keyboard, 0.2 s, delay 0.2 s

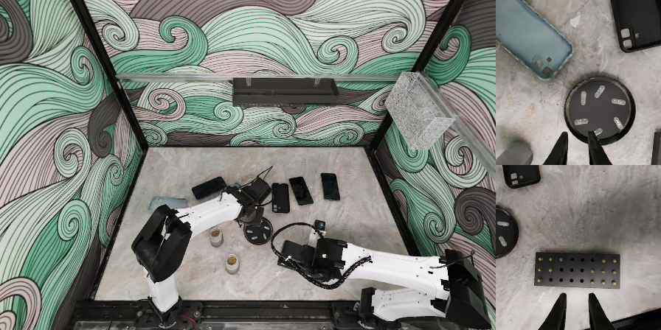R 197 787 285, 11 87 48, 96 3 -28, 22. L 10 817 435, 10 94 32, 96 0 -27, 22. Camera 908, 0 77 64, 100 0 0

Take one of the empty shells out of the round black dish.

R> f2 x1 L> f3 x1
